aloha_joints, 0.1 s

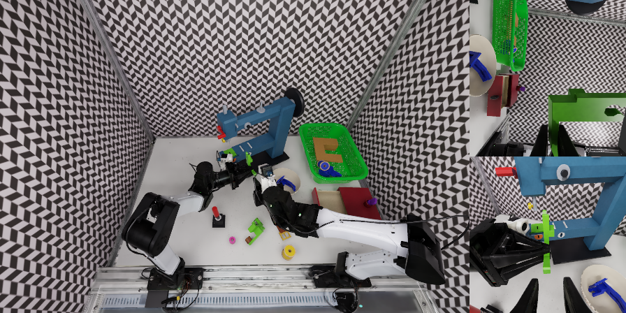R joints 64 76 51 2 44 15, 277 -11 253, 91 28 -30, 31 -95 3, 29. L joints -25 94 41 55 46 -97, 336 19 234, 33 -94 2, 10 5 99, 8. Camera -120 72 884, 63 1 -78, -1 -100 -2
[-0.430, 1.640, 0.711, 0.952, 0.810, -1.686, 0.09, 1.112, 1.332, 0.890, 0.042, 0.761, 0.262, 0.32]

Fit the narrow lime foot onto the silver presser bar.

[-0.430, 1.640, 0.711, 0.952, 0.810, -1.686, 0.00, 1.088, 1.360, 0.902, 0.076, 0.720, 0.251, 0.32]
